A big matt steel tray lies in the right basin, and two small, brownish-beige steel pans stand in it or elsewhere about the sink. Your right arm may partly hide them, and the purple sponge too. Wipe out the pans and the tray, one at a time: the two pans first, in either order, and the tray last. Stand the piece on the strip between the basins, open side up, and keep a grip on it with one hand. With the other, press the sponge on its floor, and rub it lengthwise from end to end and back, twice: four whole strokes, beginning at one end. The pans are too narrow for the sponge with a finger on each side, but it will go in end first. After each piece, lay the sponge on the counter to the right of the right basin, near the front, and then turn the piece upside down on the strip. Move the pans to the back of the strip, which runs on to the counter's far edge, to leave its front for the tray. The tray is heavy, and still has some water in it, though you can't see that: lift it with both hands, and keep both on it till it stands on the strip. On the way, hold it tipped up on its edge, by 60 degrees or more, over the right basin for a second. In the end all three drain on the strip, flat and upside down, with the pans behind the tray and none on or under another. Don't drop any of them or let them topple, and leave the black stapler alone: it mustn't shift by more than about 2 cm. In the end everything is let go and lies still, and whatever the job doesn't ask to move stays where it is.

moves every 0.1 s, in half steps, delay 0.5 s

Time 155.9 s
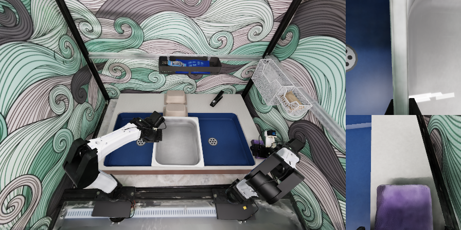C551 R628687343505580560599503489091 L478679356516593533599483499013

L498502496
L498502496
L498502496
L498502496
L498502496
L498502496
L498502496
L496502496
L498502496
R498472496 L498502496498500502540
R496442492 L498502496498500502540
R486422491504500504500 L504496502500494496534
R476408497510500507500 L530464536515486477507
R448428503515500519500 L530436530518486473500
R423450508518502531500 L529410522518486473500
R409466517522502541500 L525390515518486471500
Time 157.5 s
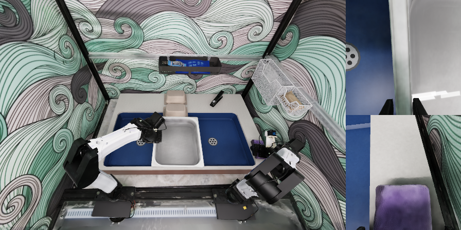C551 R628687342504581559599504488091 L474684350507597525600494494051

R398474524523500547500 L525380513522488469500
R394482530523498553500 L527394518524484463500
R396484532523498555500 L529410522526482459500
R402484535521496557500 L530428532529478450500
R408480537521496555500 L534436540533476442500
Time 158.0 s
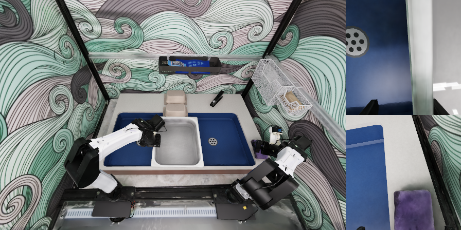C551 R622674344499574567598513487091 L472679348505597523600496495058

R414480539521494555500 L535450548538474434500
R414482539519492553500 L541452556542474428500
R416482537517490553500 L546448565546476424500
R418480535515488553500 L548438571549478421500
R418482531513486553500 L550430577551482419535
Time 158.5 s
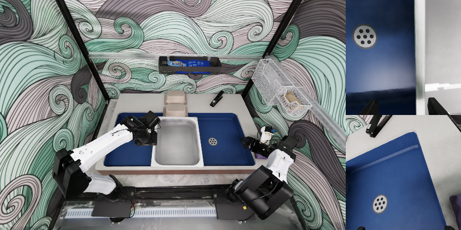C551 R602674349474562574588547492091 L469669345512595529599487501058

R418486529511484553500 L548426577553484419535
R419490523507482550500 L546422577555490419519
R419488519505480548500 L544418577555494419500
R421486514503476546500 L542414576555498417500
R419486509502474544500 L542408574555504417500
